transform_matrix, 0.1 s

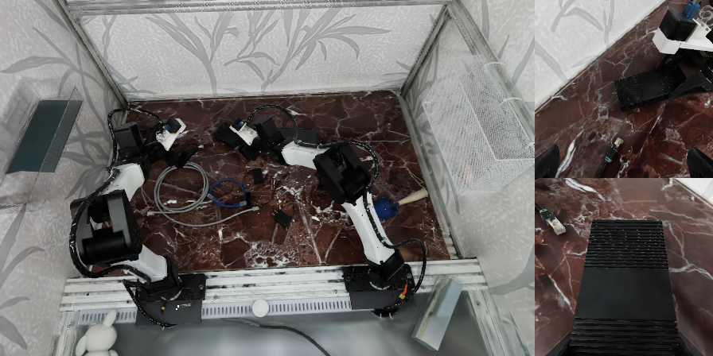R 486 91 38, 52 62 -59, 81 -58 10, 67. L 421 262 165, 67 -61 -41, -73 -65 -23, 91. Camera -144 20 939, 47 -1 -88, -4 -100 -1
right matrix: 0.280 0.808 0.519 0.486 0.523 -0.581 0.623 0.091 0.805 0.097 -0.585 0.038; gripper: 0.067
left matrix: 0.127 -0.728 0.674 0.421 -0.455 -0.646 -0.612 0.262 0.881 -0.229 -0.413 0.165; gripper: 0.091

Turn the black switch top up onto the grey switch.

right matrix: -0.017 0.761 0.648 0.474 0.508 -0.552 0.661 0.092 0.861 0.341 -0.377 0.109; gripper: 0.026
left matrix: -0.060 -0.689 0.722 0.424 -0.574 -0.568 -0.590 0.257 0.817 -0.450 -0.361 0.192; gripper: 0.092
